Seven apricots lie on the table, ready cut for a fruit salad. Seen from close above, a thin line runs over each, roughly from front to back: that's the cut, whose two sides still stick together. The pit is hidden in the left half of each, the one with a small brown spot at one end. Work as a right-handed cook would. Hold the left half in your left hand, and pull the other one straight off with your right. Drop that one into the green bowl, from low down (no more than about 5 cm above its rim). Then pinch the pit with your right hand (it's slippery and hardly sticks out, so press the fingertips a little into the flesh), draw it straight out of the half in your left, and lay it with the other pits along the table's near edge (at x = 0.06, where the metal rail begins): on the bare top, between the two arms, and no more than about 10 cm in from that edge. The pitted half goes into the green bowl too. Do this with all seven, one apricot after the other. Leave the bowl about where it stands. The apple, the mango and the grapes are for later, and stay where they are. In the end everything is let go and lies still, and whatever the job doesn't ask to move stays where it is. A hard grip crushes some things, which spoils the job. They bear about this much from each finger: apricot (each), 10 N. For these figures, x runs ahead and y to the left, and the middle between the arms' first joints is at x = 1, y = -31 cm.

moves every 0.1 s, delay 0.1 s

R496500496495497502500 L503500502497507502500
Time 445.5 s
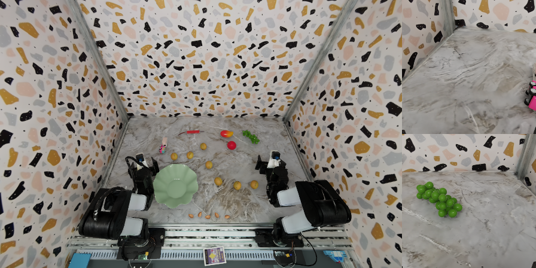C550 R593693377515517597599495485092 L425695369463521591593505537092

R491501493490493505500 L505500504493515504500
R484500487483489508500 L510500508489524507500
R478505485477485510500 L515499512487531509500
R473511479471483511500 L523502516484537511500
R468519473466482512500 L528505516483540511500
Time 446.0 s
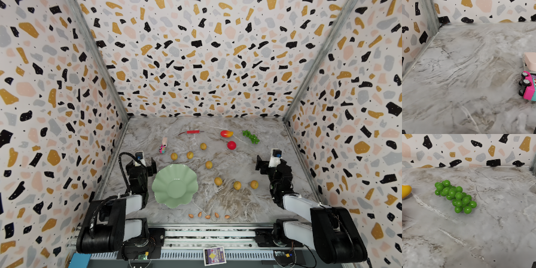C550 R589688374504527596600500496092 L425695371478528593597513519092

R464522466464482512500 L531507514482542511500
R462520463463482512495 L531507512482542511500
R461515460464482512491 L530509510482542510493
R459510458466481513493 L529512508481541510493
R459506457467481513494 L528513505481541510489
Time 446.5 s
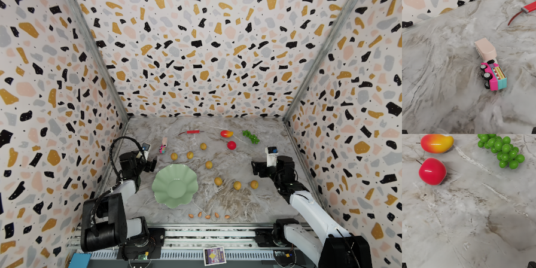C550 R577690365479558579598515514085 L431694379515546587592525471087

R459503456468482513500 L527511503481540509492
R459500456469482513494 L526511501481540509500
R459499456469482513500 L525511499481539509500
R460497456469482513494 L526513497481539508500
R459494456470482514500 L528515495480539508500
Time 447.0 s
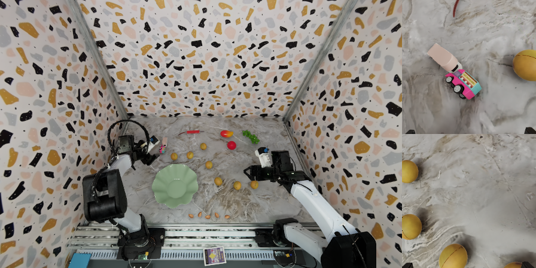C550 R563690352455576547589536526076 L437696387540567563565527429078

R459492456471482514490 L531519494481538507500
R460490456471482514492 L531523492482535506500
R460488456471483514500 L527524488484527504500
R460486457471483514500 L522522486487520502500
R464486460473484513500 L513513486491512501500
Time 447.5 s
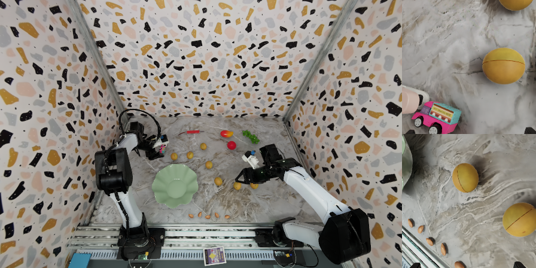C550 R548689339438578508577558528066 L446703391552580530529517406078

R469486464475486512500 L506506489494507500500
R477487471479489511500 L503501492496504500500
R482488477483491510500 L503499495497502499500
R489489485489493508500 L503500496497502499500
R492489489494495506500 L503500496497501499500
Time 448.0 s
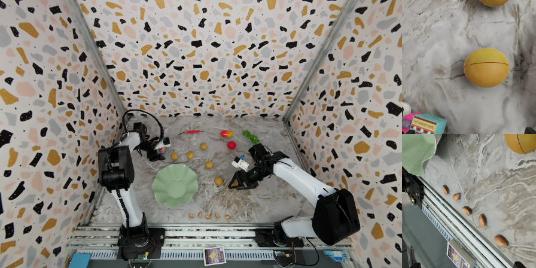C550 R538688330431569480566572521066 L448706389552582523522513403078

R495489492496497504500 L503500496
R495490494497497504500 L503500497
R496490495498498503500 L502500498
R496491495498498503500
R497493496498498502500
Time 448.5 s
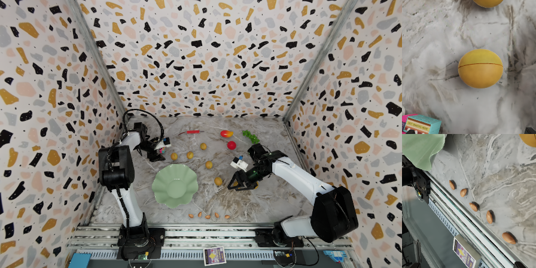C550 R537686329429567476564575520066 L448706388553582521521511403078

R498496496
R499498498
hold
hold
hold
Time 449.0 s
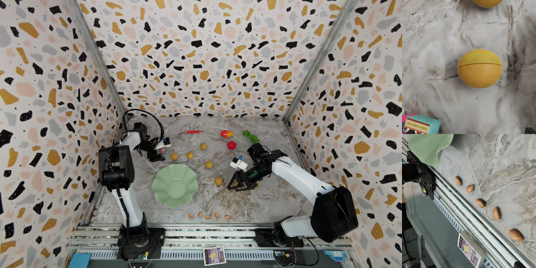C550 R537685328429565474562576519066 L448706388553582521521511403078

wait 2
L506503500
L512506499
L519511499
L523516497
L521520499
L518522503
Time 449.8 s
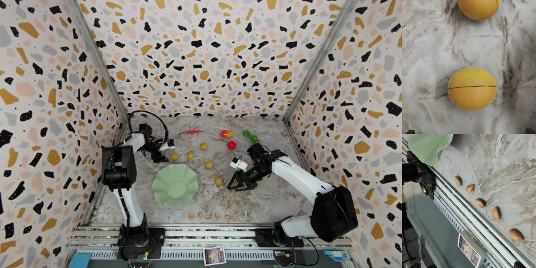C550 R537685328429565474562576519066 L454709387554582519519510402078

L513522506
L510523506
L506519505
L504516503
L501511502
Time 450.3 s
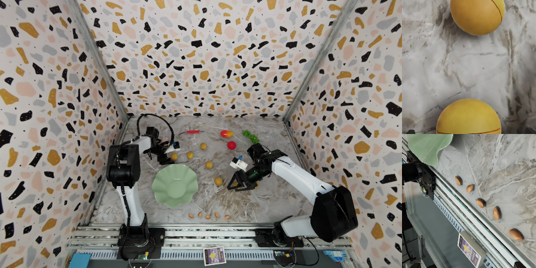C550 R537685328429565474562576519066 L461715389555581519519511402078

L499508500
L498507499
L497507498
L497507497
L497507497
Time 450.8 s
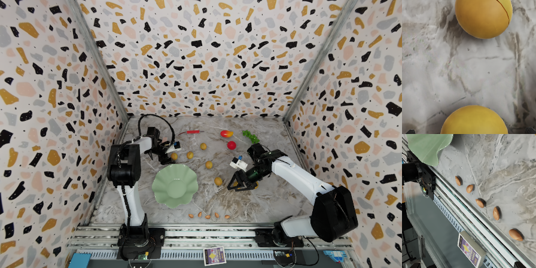C550 R537685328429565474562576519066 L461716390555581521520512403078

L497506497
L498504499
L499502500
hold
hold
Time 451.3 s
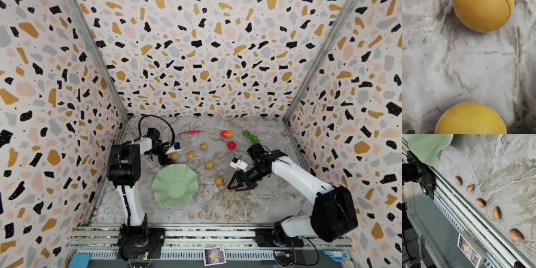C550 R537685328429565474562576519066 L461717389553582521521511403078

hold
hold
L500500499500501500465
L500500499500501500465
L500500499500501500482
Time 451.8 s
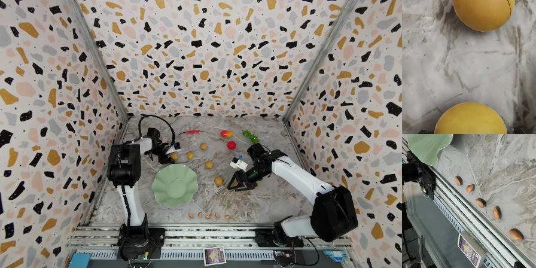C550 R537685328429565474562576519066 L461717389553582521521511403054

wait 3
L503489497500500498500
L505477494501500497500
L511454489502499494500
L516432483503499491500
L529417473506498486500
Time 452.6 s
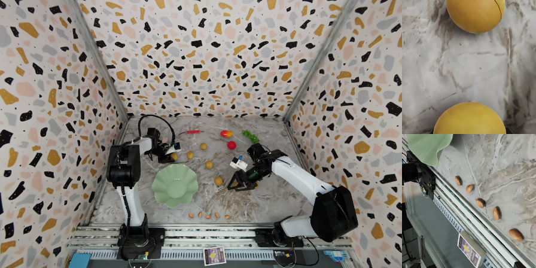C550 R537685328429565474562576519066 L461714387554582519521509403046

L538416463507498483500
L549431449505497480500
L554444444504497478500
L557456443505496477500
L558459447507495477500
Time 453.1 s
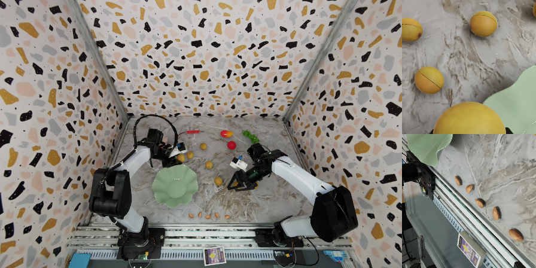C550 R537685328429565474562576519066 L477692367566571524524510403045

L558460450509493476500
L559460453510492475500
L557463456511490475500
L556465459511489475500
R495494502499500503500 L551472467511487475500
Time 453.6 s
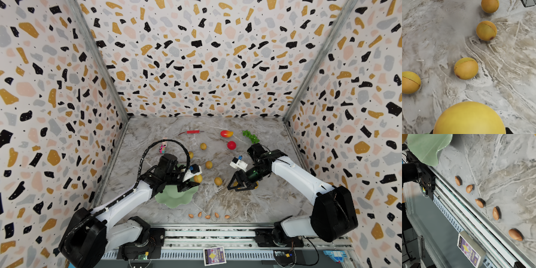C550 R537685328429565474562576519066 L500688337580555524523509403045

R490487504498500506500 L546476475510485474500
R482488503498500508500 L533487492509484476500
R475490500497500509500 L523492505509484477500
R474497496497500507500 L514490515508485479500
R475504495497501506500 L512482515509488480500
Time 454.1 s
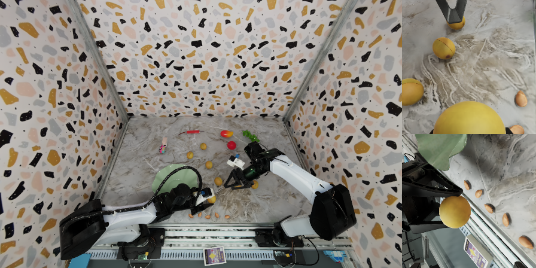C550 R532683329427562473559578520066 L514699320584546529529509405045

R484505496497502504500 L512467514509492480500
R492504497497502503500 L511461513509494482500
R497500500498502503500 L508462512508495484500
R499500499498501503500 L506469509506496487500
R499500497498500503500 L504474507505497489500
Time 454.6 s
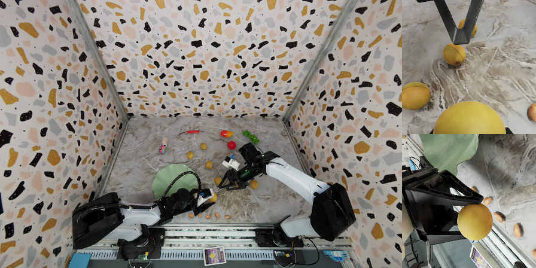C550 R527684329425561474558579519066 L516698322585537536535510407045

R500501496498500503500 L503477506504497491500
R500500497498500502500 L503480505503498492500
R500500498 L502484504503499494500
R500498499 L502487502502499496500
L501492502501500497500
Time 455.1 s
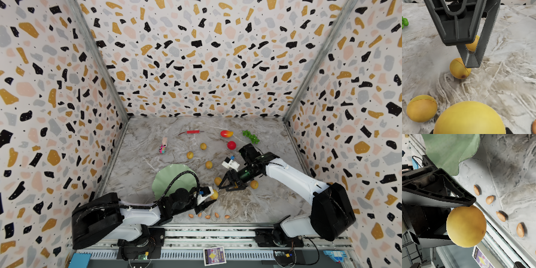C550 R527684328424559473556581517066 L517694324587530539538510408045

L501496501
hold
hold
hold
hold
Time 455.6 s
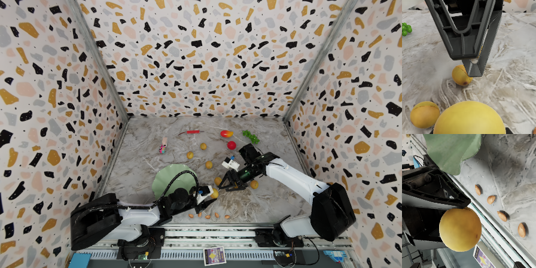C550 R526684328424558472556581517066 L517692324588527540539510408045

hold
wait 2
R496502499
R492503498
R487505497
R483506497
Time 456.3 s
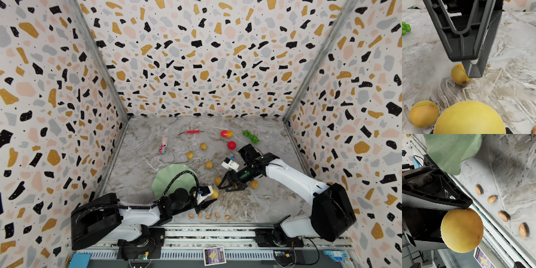C550 R526684327424558472556581516066 L517693324588528539538510408045

R483508498
R483509501
R485509503502502499500
R487509504503502499500
R489509505503502499500
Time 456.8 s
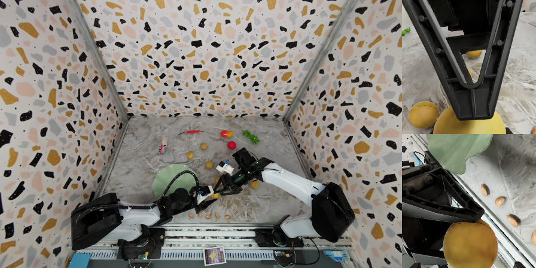C550 R520687324424557470555582517066 L517692324588528539538510408045

R492510505502502499500
R494507506502502498500
R496506506502502498500
R497506506501502498500
R497506505
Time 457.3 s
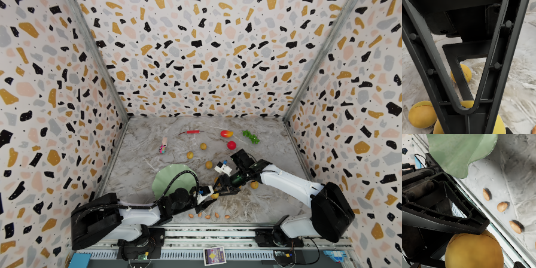C550 R518688324423557471554582517066 L517693324588528539538510408045

R498506505
R499506504
R499505503
R500502501
R500501500
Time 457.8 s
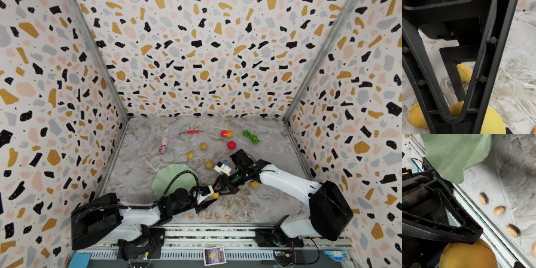C550 R517689325423558473556581517066 L517693324588528539538510408045

hold
R500500499500500500472
R500500499500500500472
R500500499500500500485
hold
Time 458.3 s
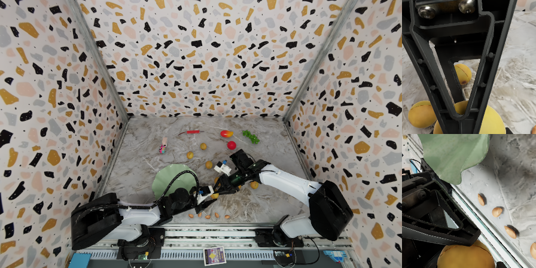C550 R517689325424559473556581517040 L517693324588528539538510408045

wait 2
R507493502
R514488505
R522481507
R529476510
R530473514 L498501501
R527470515501497502500 L498501501
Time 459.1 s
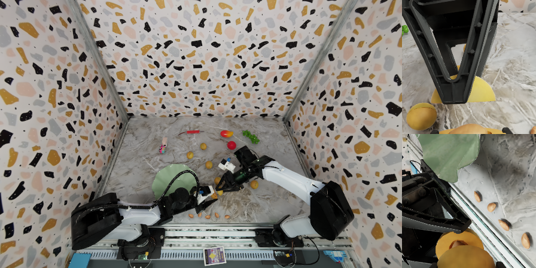C550 R523687328424560474558580515040 L518692324588528538537510408045

R520474512500496502500 L498501500
R515481509498496502500 L498501500
R509489500497496502500 L498501500
R505491497497497502500 L498501500
R502491497498498503500 L498501500
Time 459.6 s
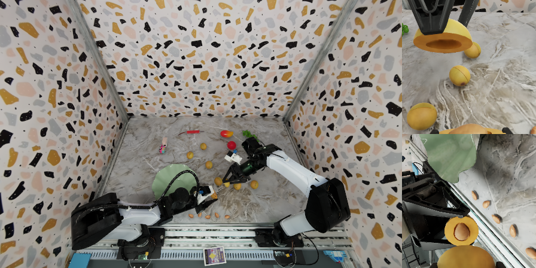C550 R530681334425561474558579518040 L518692324588528538537510408045

R501491499499499503500 L498501500
R500490501499499503500 L498502500
R500490502499500504500 L499503500
R500492502499500503500 L499503499
R500496500
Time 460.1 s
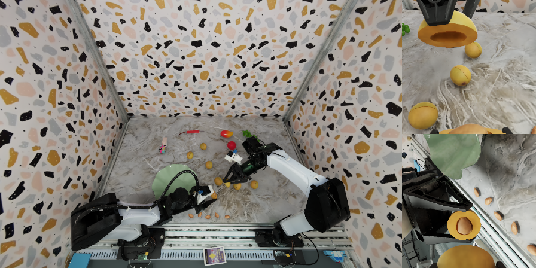C550 R530679333424559473557580518040 L517692324588528539538510408045

R499498500
hold
hold
hold
hold
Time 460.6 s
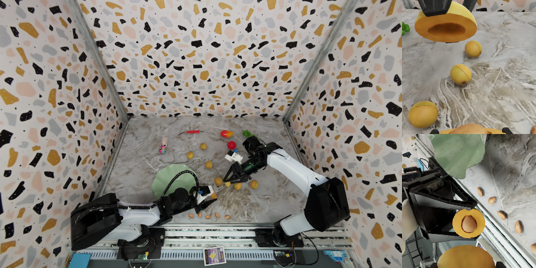C550 R530678333424558472555581518040 L517692324588528539538510408045

R493501509501500498500
R485501518501500497500
R470504529502500494500
R460509535503500491500
R444520531505501486500
R435529526507503484500
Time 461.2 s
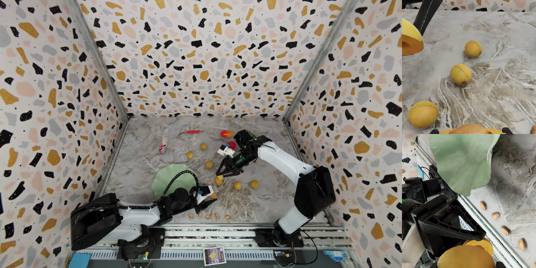C550 R520678342426561471558579519040 L517692324588528539538510408045

R429537517508504482500
R428539515509506482500
R429541516510507482500
R430542517510508482500
R441542516509508485500
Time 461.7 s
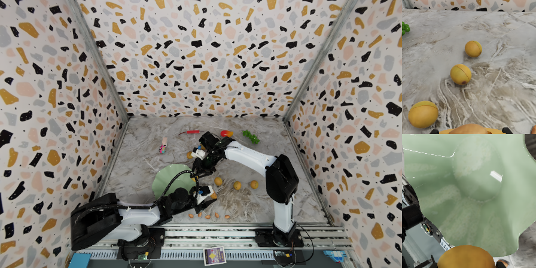C550 R490692345441576472571565526040 L517692324588528539538510408045

R453541514508508487500
R473535511507507489500
R482528511506506492500
R492517509505505495513
R496510509505504497513
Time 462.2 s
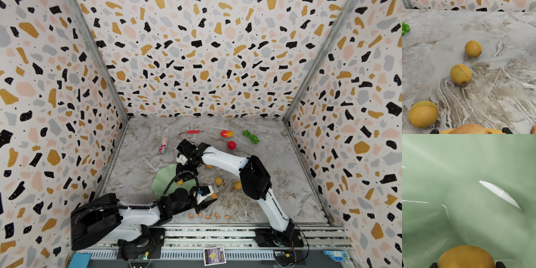C550 R474705346451584476579554527042 L517692324588528539538510408045

R498505508505504498508
R498505507505503498500
R498505507504503498500
R498504507504503498500
R498504506503502499500
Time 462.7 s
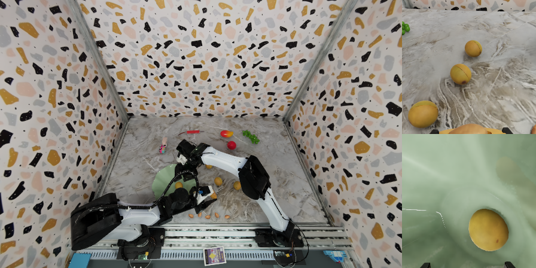C550 R474706347452585479581553527052 L517693324588528539538510408045

R498503504503502499500
R499503502
R499502500
R500502498
R500502497
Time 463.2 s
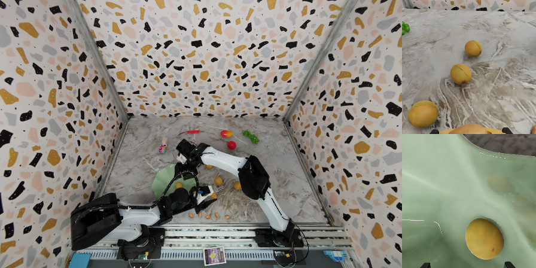C550 R474706350452586483582551526052 L517693324588528539538510408045

R500502497
R501502498
R501502499
R501502499
R501502499
R501501499
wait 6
R506491500499499501500
R511481500498499503500
R522464500498499506500
R531446500498499509500
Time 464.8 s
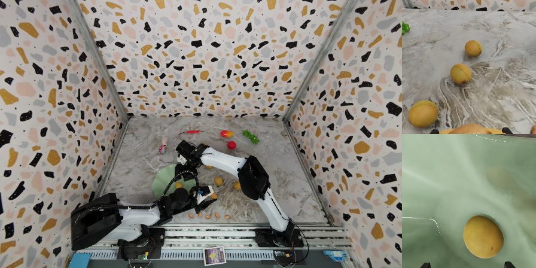C550 R475708348453586481582551526052 L517693324588528539538510408045

R548434501500499513500
R559432498501498516500
R569448490500497516500
R570461486500496516500
R567468479499495518493
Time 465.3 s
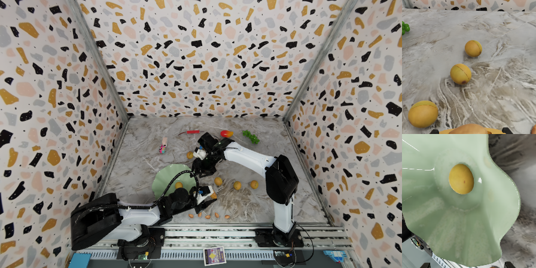C550 R498692346444580478577560521052 L517693324588528539538510408045

R563469473500495520493
R548468463500494523479
R535469455500494525483
R517478457500494521491
R505486464501495517500
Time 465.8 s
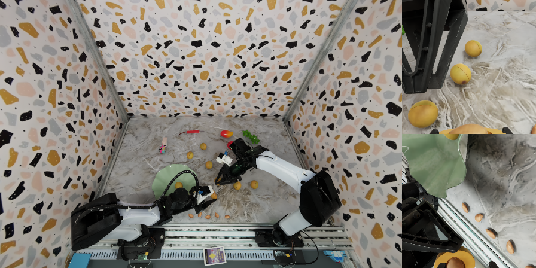C550 R522687333430567474565574518029 L517693324588528539538510408045

R494493479503496513500
R489498488503498509500
R485499494503498507500
R485499497503499507500
R489495500503500506500
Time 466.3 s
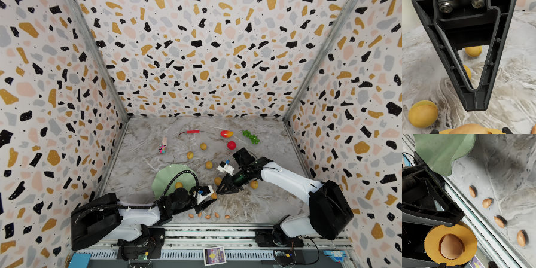C550 R522690325426561471558579519029 L517693324588528539538510408045

R493493501502500505500
R495490502502500504500
R496491500502500504500
R497491500501499504500
R497491499501499504500
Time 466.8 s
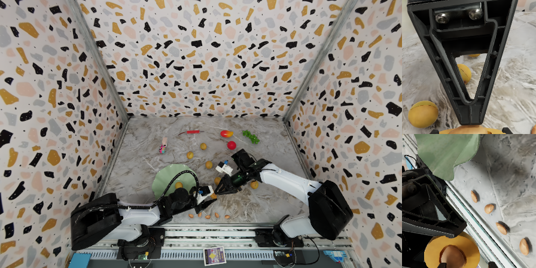C550 R520691325425560473557580520029 L517692324588528539538510408045

R498492499501499503500
R498493499501499503500
R499494500
R499495500
R500497500
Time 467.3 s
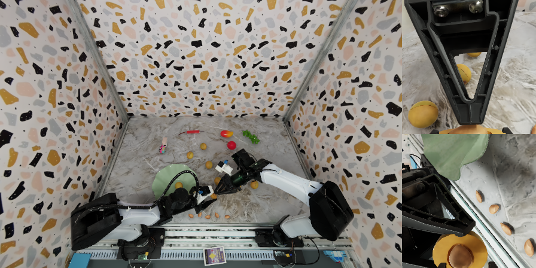C550 R519689325423558472554581520029 L517692324588528539538510408045

R500498501
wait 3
R498501500
R495503499
R492505498
R491507497
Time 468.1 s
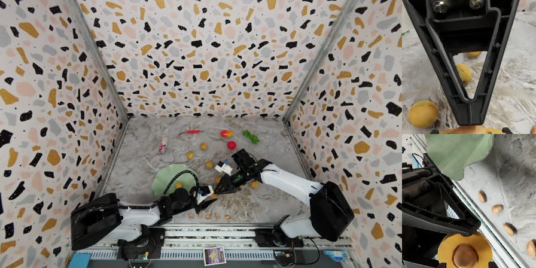C550 R519688325423557472553582522029 L517692324588528539538510408045

R491510498
R492514498499502498500
R494515498499502497500
R494514498499502497500 L501498501
R495512499499501498500 L502496501
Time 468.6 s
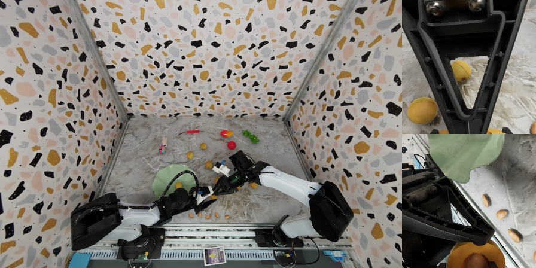C550 R516689324422557473552582523029 L516694324587529539538510408045

R496510498 L502494501
R497509498 L503494501
R497509498 L503494501
R497509498 L503494501
R497508498 L503493501
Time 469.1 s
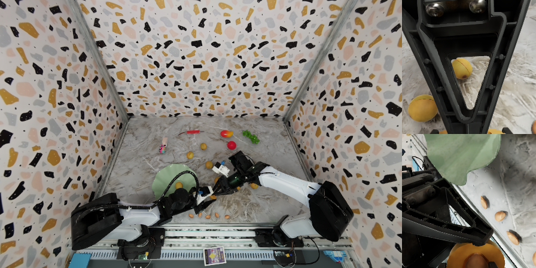C550 R515690324423557473553582522029 L516695324587530539538510408045

R498505498 L503491501502500498500
R498504498 L503490501502500497500
R499504498 L503490501502500497500
R500505498 L504487502502500497500
R501507499 L505484502502500497500
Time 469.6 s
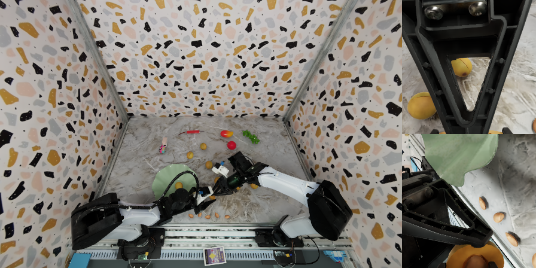C550 R515691324423558473553582522029 L516695324586531539538510408045

R501507499499500499485 L505483502502500497500
R501506499499500499485 L505483502502500496500
R501505499499500499487 L505483502503500496500
R499502498 L506483503503500495500
R499501498 L506483503503500495500
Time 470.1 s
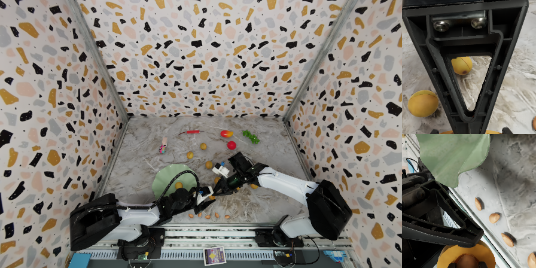C550 R516692324423559474555581521015 L516695324586533539538510408045

R499501498 L506483503503500495500
R499501498 L506483503503500495500
R499502498 L506483503503500495500
R499502497 L506483502503500495500
R505496499 L505487502503500495500
R511491501 L503490502502500495500
R518485503 L503490501502500495500
R523481504 L503491501502500496500
R529483503 L501496501
R533489500499500497500 L499504500
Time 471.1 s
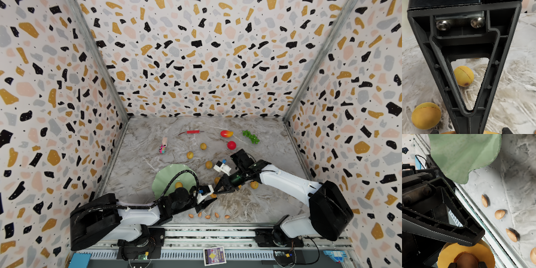C550 R518688326422556473552583523014 L517691325588526540539511409045

R530494495498499497500 L497510498499500503500
R525495491 L496515497498500505500
R517495493 L495516498497500505500
R511494495 L495516497497500505500
R507495496 L495515498497500505500
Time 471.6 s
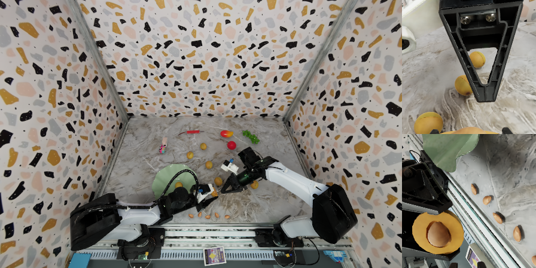C550 R526687325424558472554581522014 L518689325588523541539511409045

R506495497 L496514498498500505500
R506495498 L497510498498500503500
R505495498 L498506499
R504495499 L499502499
R502496499
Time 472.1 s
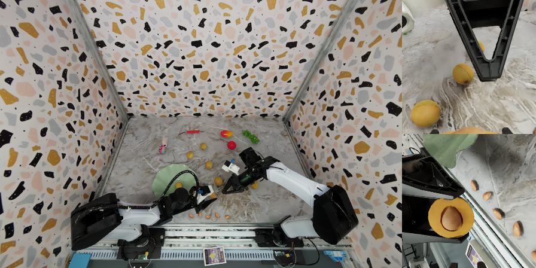C550 R527687324424558472554581522014 L517693324587528540539510408045

R501498500
R500498501
R500498502
R500499502
hold
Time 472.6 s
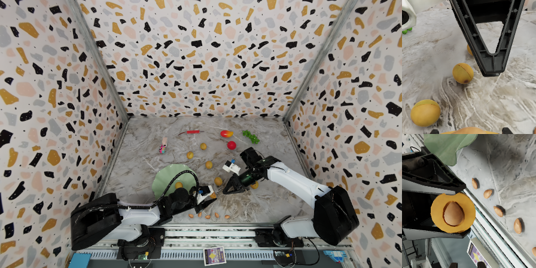C550 R528686324424558471554582521014 L517693324587528540539510408045

hold
hold
R491499502500501500515
R482498504500501500515
R477501505500501500508
